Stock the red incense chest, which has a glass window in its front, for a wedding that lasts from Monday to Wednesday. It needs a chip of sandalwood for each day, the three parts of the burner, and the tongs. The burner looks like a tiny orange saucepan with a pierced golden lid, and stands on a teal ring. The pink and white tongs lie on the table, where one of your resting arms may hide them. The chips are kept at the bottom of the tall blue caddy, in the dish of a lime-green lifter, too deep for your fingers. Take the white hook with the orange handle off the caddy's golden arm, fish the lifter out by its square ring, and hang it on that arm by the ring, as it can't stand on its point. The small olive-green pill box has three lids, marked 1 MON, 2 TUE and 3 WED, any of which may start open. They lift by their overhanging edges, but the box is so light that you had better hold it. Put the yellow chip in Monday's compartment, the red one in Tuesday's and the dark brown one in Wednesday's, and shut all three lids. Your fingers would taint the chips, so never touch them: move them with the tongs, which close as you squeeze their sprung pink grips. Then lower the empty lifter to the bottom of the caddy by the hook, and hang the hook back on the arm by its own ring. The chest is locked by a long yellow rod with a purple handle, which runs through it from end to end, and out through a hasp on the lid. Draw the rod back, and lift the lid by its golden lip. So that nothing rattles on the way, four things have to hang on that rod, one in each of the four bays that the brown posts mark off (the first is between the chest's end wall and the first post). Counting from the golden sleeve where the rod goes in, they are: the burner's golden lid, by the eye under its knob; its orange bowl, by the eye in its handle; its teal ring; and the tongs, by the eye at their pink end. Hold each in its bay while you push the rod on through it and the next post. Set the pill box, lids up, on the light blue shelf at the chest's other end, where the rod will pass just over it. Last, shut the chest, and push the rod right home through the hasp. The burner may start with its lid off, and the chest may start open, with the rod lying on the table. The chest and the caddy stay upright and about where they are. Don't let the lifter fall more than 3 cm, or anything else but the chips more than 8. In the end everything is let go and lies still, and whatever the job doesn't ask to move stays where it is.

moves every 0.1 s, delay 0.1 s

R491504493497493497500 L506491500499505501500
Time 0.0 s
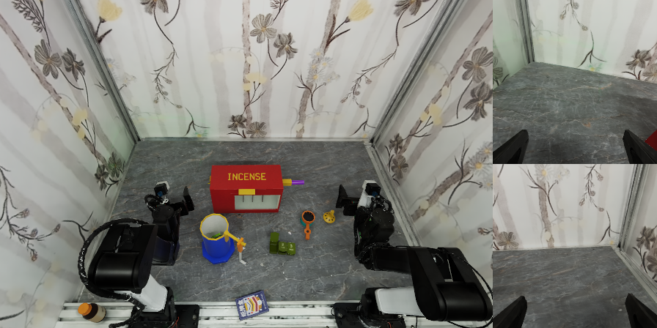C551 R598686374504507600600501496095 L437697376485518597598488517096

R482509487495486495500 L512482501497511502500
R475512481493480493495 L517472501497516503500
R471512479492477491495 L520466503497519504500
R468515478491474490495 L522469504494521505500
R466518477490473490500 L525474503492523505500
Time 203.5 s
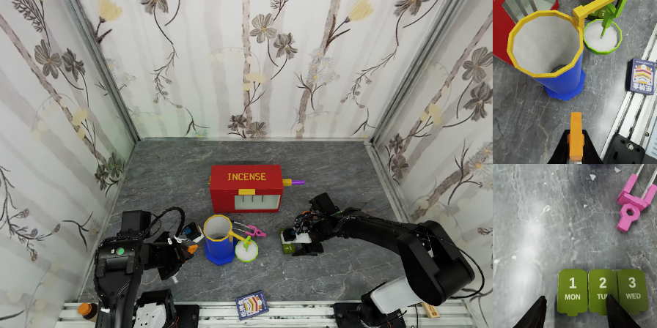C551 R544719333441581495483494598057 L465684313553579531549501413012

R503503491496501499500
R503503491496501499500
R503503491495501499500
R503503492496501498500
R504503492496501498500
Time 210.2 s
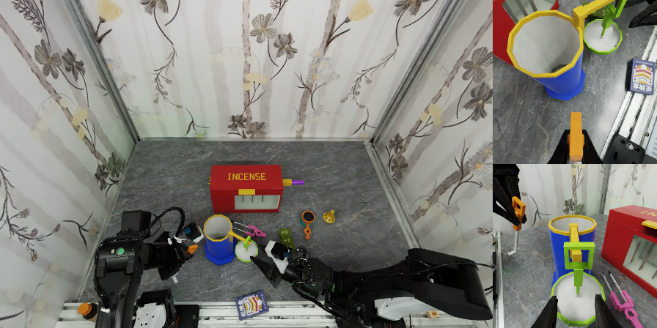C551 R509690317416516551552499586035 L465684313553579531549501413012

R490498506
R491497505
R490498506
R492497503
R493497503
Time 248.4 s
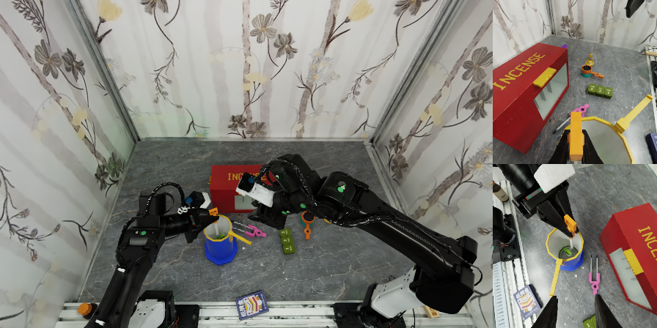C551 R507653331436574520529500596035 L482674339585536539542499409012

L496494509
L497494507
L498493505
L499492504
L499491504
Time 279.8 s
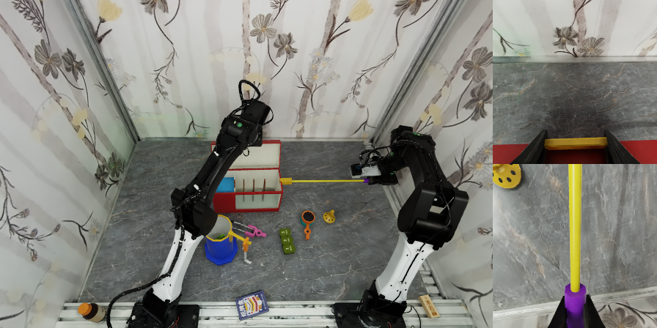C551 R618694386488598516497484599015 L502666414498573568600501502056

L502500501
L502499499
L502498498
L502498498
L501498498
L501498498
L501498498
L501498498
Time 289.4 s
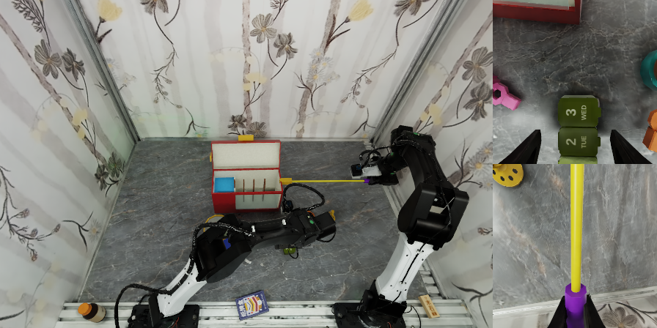C551 R618694386489598515497484599015 L540719341492593536599502515070

L504508500
L504505500
L505502500
L504501500
L504501500
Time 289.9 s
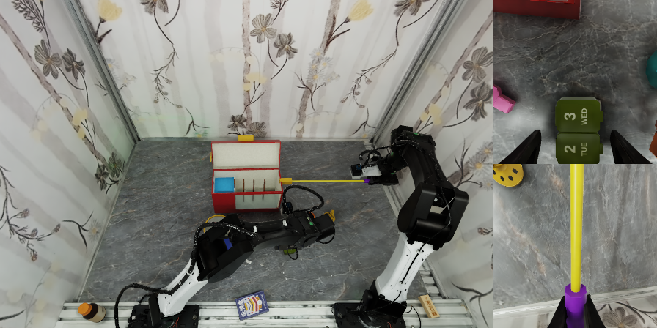C551 R618694386489598515497484599015 L540721341492593536599502515070

L504501500
L503501500
L502501499
hold
hold
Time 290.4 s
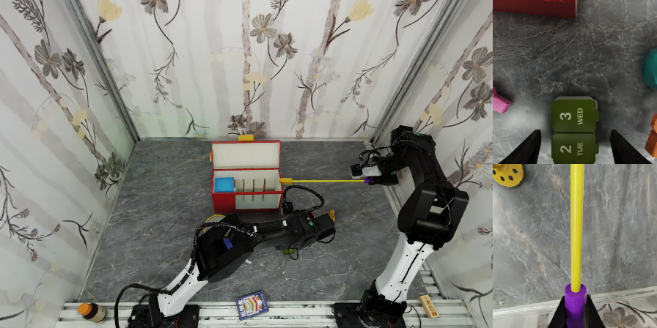C551 R618694386489598515497484599015 L541721341494593536599501515070

hold
L500500500500500500467
L500500500500500500467
L500500500500500500482
hold
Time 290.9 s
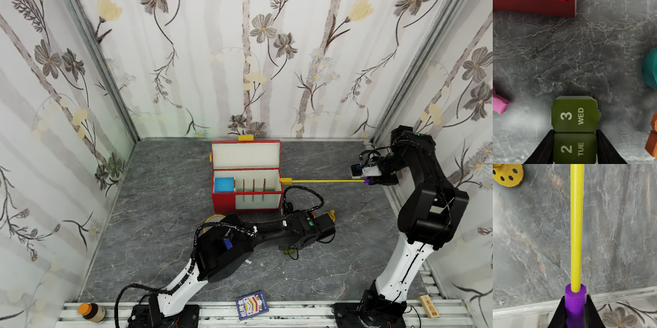C551 R618694386489598515497484599015 L541721341494593536599501515041

hold
hold
L499500500500500500506
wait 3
L499488500
L499477500
L489461504502501501500
L481445509505502501500
L471430516508502500500
L464419522512503499500
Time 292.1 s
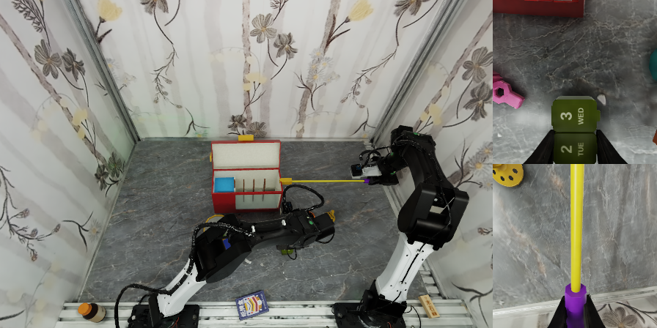C551 R618694386489598515497484599015 L538717340492593535599504512041

L467436521511501500500
L462442522511501502500
L460446522511502504500
L451441524512503504500
L446432528513504502500
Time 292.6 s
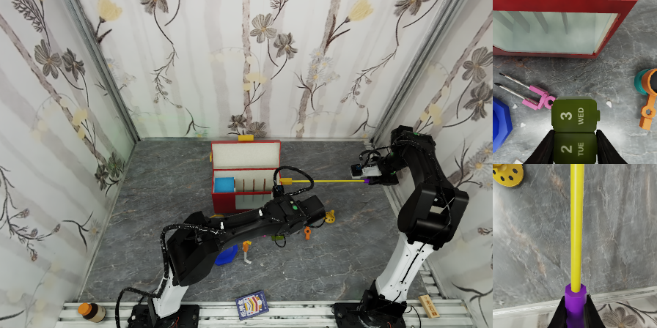C551 R618694386489598515497484599015 L527697345494590543600503509041

L459444522511503500500
L463457522509504499500
L465471523507504498500
L461476525506505497500
L473474523506503494500
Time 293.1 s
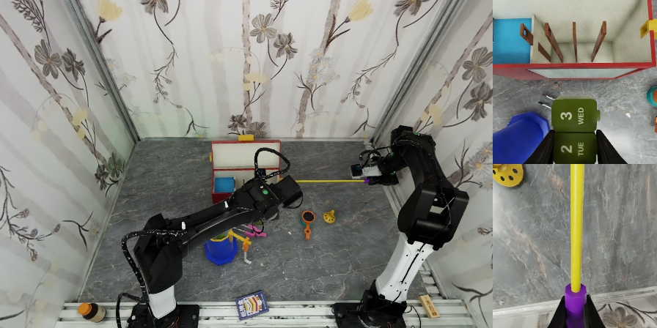C551 R618694386489598515497484599015 L510685352494587549600504505041

L480473526507503493500
L482475531507503494500
L477479536507502496500
L480480530507501496500
L482479529508501496500
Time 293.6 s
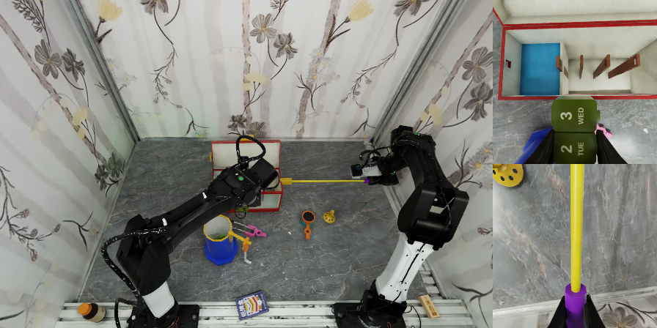C551 R618694386489598515497484599015 L499682362495587550600503504041

L482478531508502496500
L477476537508501496500
L480476532508500496500
L483476531509501496500
L488475531509502496500
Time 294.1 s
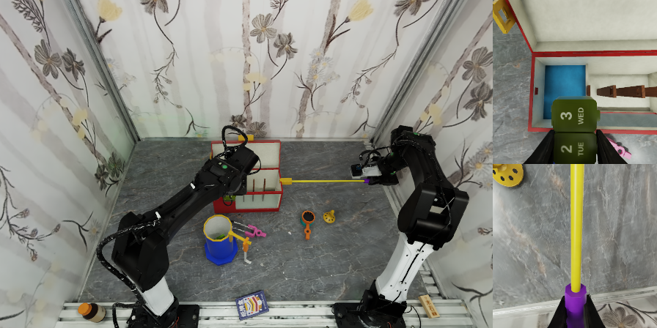C551 R618694386489598515497484599015 L489682371493586550600505505041

L488475533509501496500
L487475533509500496500
L491476531509500496500
L496478525509501496500
L500482521509501496500
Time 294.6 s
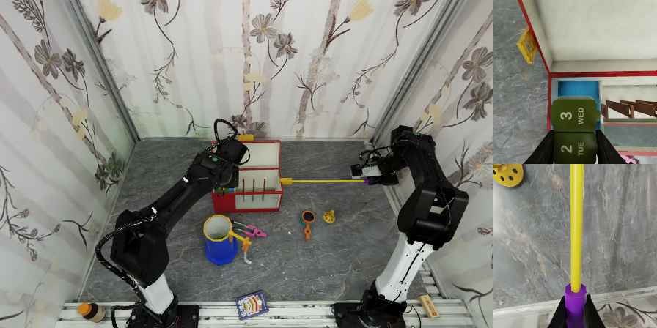C551 R618694386489598515497484599015 L483681378494585552600505504041

L501484519509500496500
L501488517508500496500
L500492516507499496500
L499496514506499497500
L498498513506498497500
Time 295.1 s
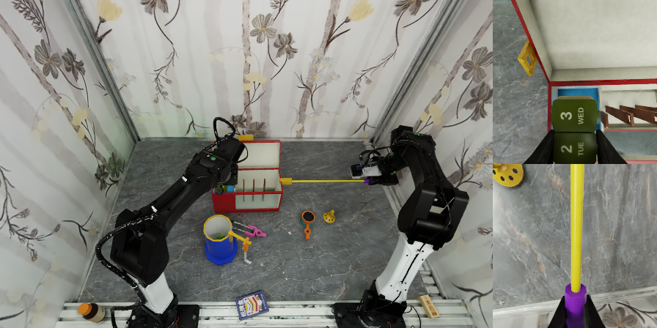C551 R618694386489598515497484599015 L483681380495584554600504502041

L499495513506499497500
L499492513506498497500
L500488513506498497500
L500488512506498497500
L499488512506498497500
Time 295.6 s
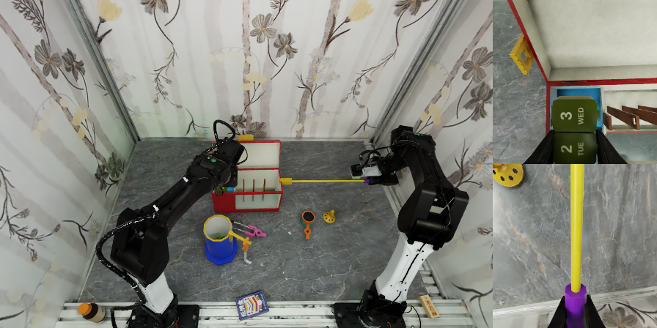C551 R618694386489598515497484599015 L482683380495584554600504502041

L499487512506498497500
L499488511506499497500
L500489508505499498500
L501490505504500498500
L501492502
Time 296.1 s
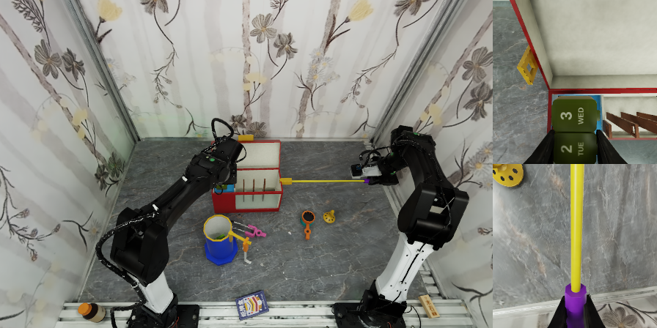C551 R618694386489598515497484599015 L482682383496582556600502504041

L501493501
L500494501
L500494500
L500494500
L500495500
L500495500
L500496500
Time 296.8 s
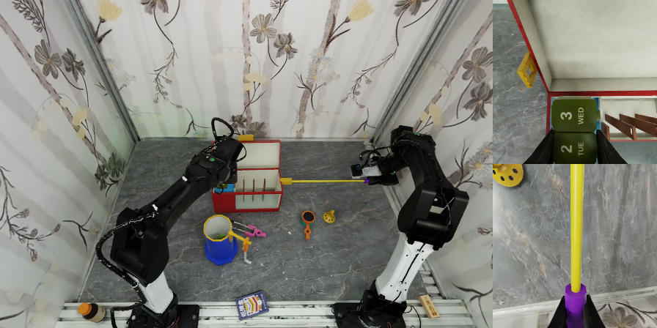C551 R618694386489598515497484599015 L482681384497582557600502504041

L500496500
L500497500
hold
hold
hold
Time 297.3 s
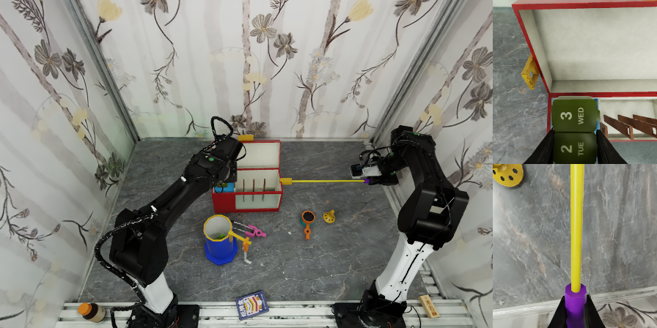C551 R618694386489598515497484599015 L482680384497581559600501504041

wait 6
L500505499
L501510500
L502514500500499500500
L502517500
L502521498
L502520497499499500500
L502517495
L502513493
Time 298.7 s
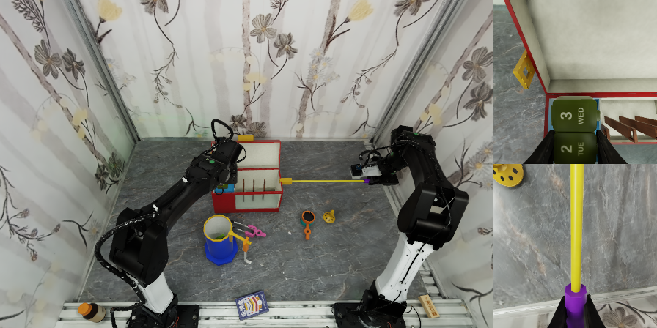C551 R618694386489598515497484599015 L482683384497581559600501504041

L501512494497499499500
L501511495495498499500
L501511496493499499500
L503512496490499499500
L503513498489499500500
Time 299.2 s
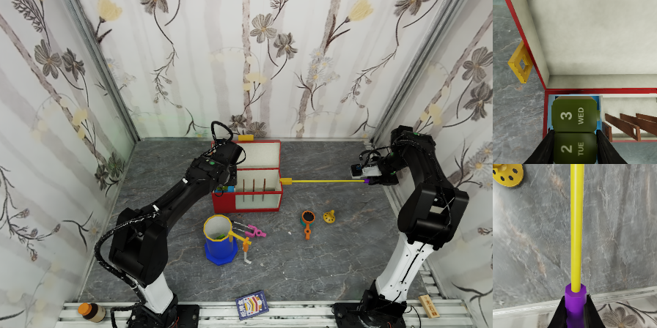C551 R618694386489598515497484599015 L483684383498582557600500504041

L501518498487499500500
L500524496486499501500
L499525494485499501500
L500523494486499501500
L500522494486499501500
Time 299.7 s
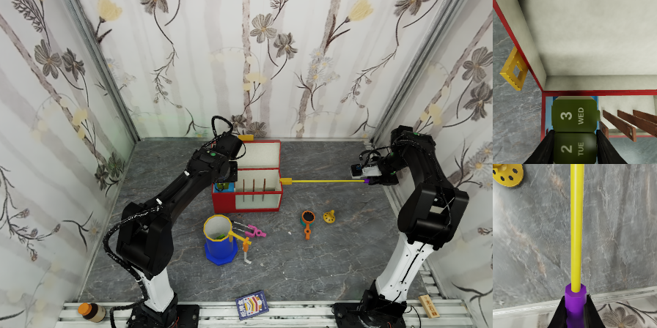C551 R618694386489598515497484599015 L483684384499587550600499504041

L500523495487499501500
L500525495487499501500
L500529495489499501500
L500530495491499501500
L500527495493499501500
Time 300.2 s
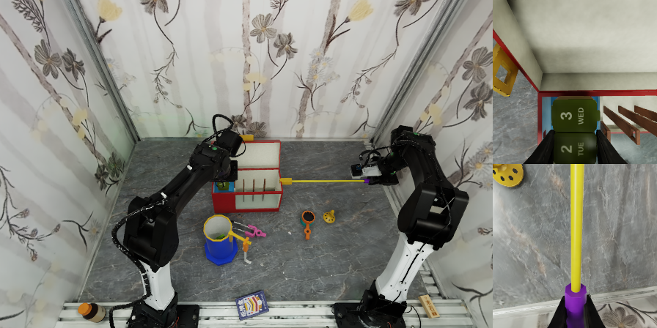C551 R618694386489598515497484599015 L483686384499590543600499504041

L500528495493499501500
L499531495493499501500
L499532495493499501500
L499535495493499502500
L499538494492499502500
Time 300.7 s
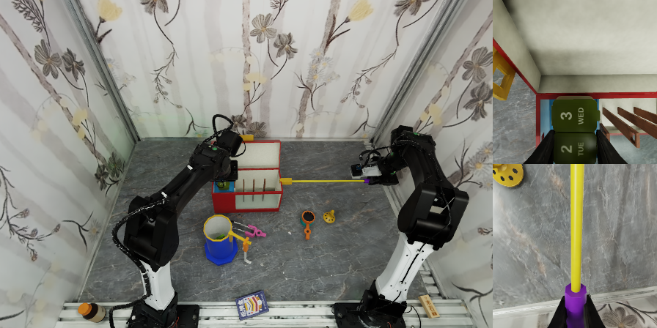C551 R618694386489598515497484599015 L483686385500590544600498504041

L499539494492499502500
L499539494492499502500
L499539494492499502500
L499539494492499502500
L499539494491499502500
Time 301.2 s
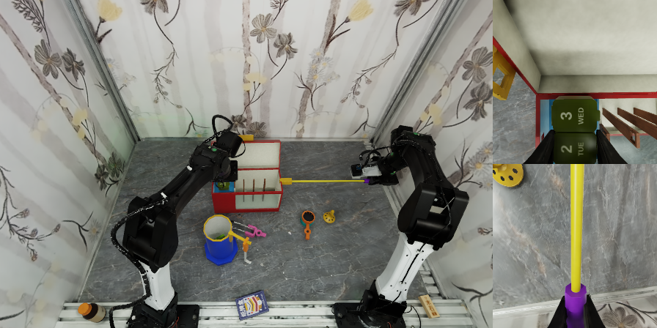C551 R618694386489598515497484599015 L483686385500589545600498504041

L499539494491499502500
L499539494491499502500
L499539494491499502500
L499539494491499502500
L499539494491499502500
L499539494491499502500
L499539494491499502500
L499539494491499502500
L499538494491499502500
L500500500500500500500
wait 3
L500502498
L499501496
L499501494
L499501492
L499502492
L499505493
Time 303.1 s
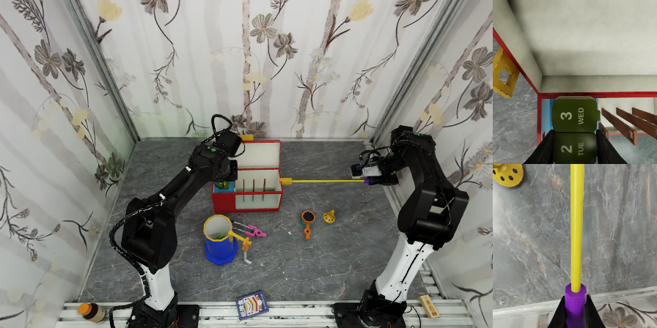C551 R618694386489598515497484599015 L483685385501589546600497504041

L499508493
L499510494
L500508495
L500503497
hold
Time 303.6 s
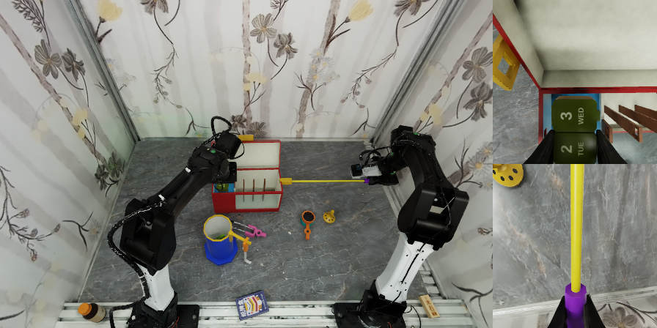C551 R618694386489598515497484599015 L483687383500590544600498504041

hold
hold
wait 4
L500504500
L501507500499500500500
L501509501498500501500
